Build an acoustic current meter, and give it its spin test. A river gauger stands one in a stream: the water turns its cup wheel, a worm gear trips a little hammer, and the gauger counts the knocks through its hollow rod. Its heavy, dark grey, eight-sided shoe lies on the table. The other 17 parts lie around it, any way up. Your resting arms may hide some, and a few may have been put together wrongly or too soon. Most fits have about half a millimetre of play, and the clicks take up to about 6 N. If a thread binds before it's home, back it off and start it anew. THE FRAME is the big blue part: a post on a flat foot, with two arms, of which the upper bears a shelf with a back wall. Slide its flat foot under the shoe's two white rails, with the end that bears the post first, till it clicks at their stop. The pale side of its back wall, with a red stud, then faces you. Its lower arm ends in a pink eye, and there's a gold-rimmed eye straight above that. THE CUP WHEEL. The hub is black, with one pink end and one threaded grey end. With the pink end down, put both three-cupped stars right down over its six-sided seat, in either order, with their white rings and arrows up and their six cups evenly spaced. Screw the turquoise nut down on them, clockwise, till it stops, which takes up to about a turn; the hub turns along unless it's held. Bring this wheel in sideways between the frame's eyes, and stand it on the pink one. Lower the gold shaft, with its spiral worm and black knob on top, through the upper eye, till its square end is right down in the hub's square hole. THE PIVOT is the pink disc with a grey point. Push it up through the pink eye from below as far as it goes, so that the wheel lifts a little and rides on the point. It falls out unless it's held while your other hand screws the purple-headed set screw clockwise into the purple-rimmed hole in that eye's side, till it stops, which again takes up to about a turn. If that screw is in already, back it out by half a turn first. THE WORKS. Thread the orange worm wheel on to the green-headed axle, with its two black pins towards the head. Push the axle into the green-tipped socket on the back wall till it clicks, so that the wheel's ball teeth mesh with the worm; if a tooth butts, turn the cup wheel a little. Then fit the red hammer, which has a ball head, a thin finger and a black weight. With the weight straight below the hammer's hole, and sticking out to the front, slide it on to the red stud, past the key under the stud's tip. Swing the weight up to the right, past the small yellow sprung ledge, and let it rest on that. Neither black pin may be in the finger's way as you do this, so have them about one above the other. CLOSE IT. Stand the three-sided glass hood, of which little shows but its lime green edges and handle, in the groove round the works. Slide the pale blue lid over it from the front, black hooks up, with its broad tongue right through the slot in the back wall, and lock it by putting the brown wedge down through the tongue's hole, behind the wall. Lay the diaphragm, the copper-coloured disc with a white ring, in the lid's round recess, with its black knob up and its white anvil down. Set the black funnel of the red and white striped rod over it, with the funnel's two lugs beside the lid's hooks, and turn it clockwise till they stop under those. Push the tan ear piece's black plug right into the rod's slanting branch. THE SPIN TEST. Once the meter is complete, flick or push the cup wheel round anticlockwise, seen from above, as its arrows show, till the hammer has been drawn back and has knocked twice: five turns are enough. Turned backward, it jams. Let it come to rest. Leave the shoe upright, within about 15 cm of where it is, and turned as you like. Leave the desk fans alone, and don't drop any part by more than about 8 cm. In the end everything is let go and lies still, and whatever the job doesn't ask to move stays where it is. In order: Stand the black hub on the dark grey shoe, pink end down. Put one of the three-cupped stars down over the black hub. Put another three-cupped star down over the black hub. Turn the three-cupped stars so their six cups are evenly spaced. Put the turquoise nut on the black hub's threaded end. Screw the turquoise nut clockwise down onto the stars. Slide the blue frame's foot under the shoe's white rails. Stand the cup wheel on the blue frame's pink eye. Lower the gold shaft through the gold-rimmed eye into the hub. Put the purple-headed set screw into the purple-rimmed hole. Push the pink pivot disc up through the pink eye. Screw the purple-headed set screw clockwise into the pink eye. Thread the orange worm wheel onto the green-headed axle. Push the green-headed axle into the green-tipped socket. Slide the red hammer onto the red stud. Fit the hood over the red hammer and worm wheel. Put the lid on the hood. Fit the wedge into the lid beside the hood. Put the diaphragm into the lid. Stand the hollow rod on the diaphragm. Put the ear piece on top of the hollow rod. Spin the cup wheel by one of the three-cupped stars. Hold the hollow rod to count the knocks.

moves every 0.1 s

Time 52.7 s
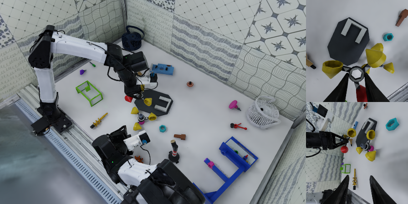C552 R477688363513540591536584458043 L487689406531595503510500401035

L511497460501520492490
L513496462501519492490
L512496463501519492490
L512495473500514493490
L511498479500511494490
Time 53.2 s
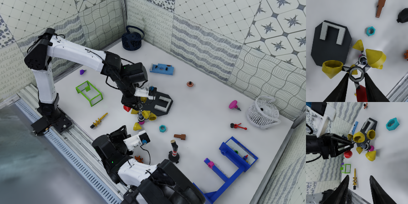C552 R477687363513540591536584458043 L488692395533594497491500400035

L511500483500509494490
L510504483500508495490
L510505483500508495490
L511504484499507495490
L511503487499506495490
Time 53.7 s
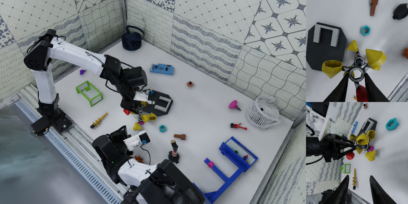C552 R477688363513540591536583458043 L488694391534594495485500401035

L510503490499504496490
L508505492500503497490
L507507494500503498490
L507508494500502498490
L508506494500502498490
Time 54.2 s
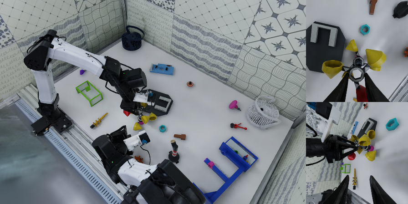C552 R477688363513540591536583458043 L487696391534594495485500401035

L508504494500502497490
L509503494500502497490
L509503494500502498490
L509502494500502498490
L509501494500502497490
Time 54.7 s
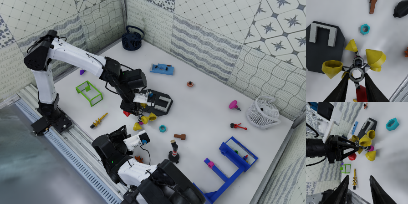C552 R477688363513540591536583458043 L487696390534594495485500401035

L509501495500502498490
L507501496
L505501498
L504498499
L504495500
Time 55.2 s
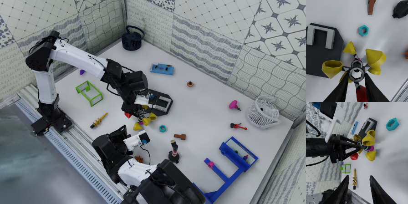C552 R477688363513540591536583458043 L489697389534594494483500401035

L503496500
L501498500
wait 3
L500502501500497500490
L501503502501493500490
L502505501501491500490
